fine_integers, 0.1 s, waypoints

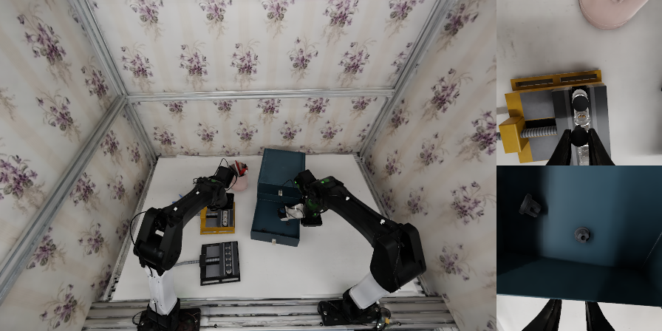R 283 -188 123, 9 4 -100, 100 -2 9, 24. L 394 128 80, 31 -5 -95, -12 -99 1, 15. Camera -114 34 904, 66 -2 -75, -5 -100 -2
28319,-18846,12309,22140,21791,1452,2368,39403,12770,8043,30667,-1841,4870,1514

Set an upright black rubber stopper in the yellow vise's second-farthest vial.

28161,-18503,12073,22224,21957,1573,2449,39468,12448,8466,30625,-1638,5151,0
